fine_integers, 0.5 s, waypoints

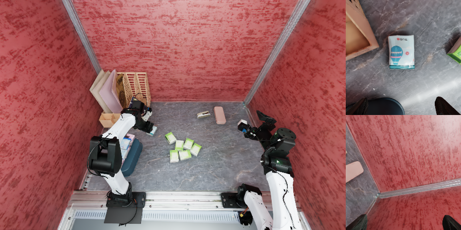R 300 -332 340, 99 6 -11, 13 -29 95, 82. L 387 235 126, 32 -15 -94, -38 -92 1, 74. Camera -120 59 879, 63 0 -77, 1 -100 0
30035,-33179,34020,14993,11785,14001,8220,38728,23518,12557,29561,-5872,5261,7363

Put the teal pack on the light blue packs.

30036,-33166,34011,15011,11782,14012,8219,41127,22540,8140,29436,-5871,5917,7287
